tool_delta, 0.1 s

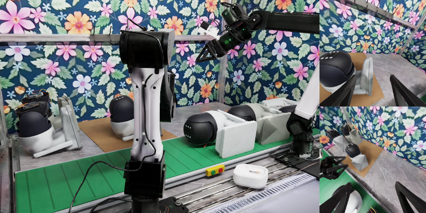R 170 94 1033, -76 57 32, 39 0 92, 95. L -11 224 930, -15 7 99, 96 -23 17, 71. Camera 411, 0 27 96, 100 -1 0

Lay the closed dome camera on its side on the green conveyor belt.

R500500500500500500501 L472488497505493503499
